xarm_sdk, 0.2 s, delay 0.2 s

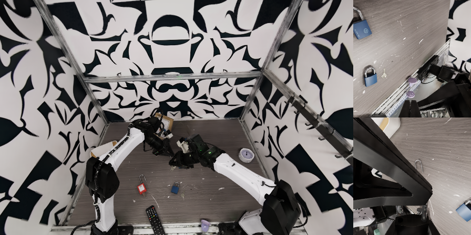R 263 4 210, 11 76 -64, 14 -65 -75, 31. L 310 12 213, -25 -70 -67, -14 -66 74, 4. Camera -62 -17 877, 70 0 -72, -2 -100 -2
right.set_servo_cartesian([262.6, 4.4, 209.7, -130.4, -10.1, 0.5])
right.set_gripper_position(281)
left.set_servo_cartesian([310.1, 11.9, 212.8, 132.4, 4.0, -16.0])
left.set_gripper_position(34)

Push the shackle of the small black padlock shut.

right.set_servo_cartesian([269.3, 3.4, 212.0, -130.8, -10.3, -0.1])
right.set_gripper_position(0)
left.set_servo_cartesian([304.6, 12.4, 212.9, 133.5, 3.5, -16.0])
left.set_gripper_position(0)
